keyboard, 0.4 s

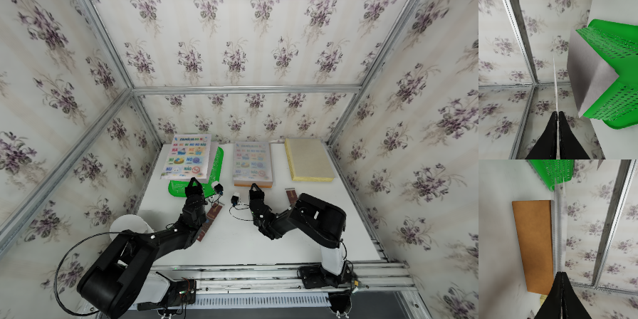R 71 696 426, -7 13 99, -1 -99 13, 2. L -201 608 400, -28 6 96, 0 100 -6, 2. Camera 786, 0 76 65, 100 0 0

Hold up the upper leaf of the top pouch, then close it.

R> d1 r28 w4 k2 x2 L> x2
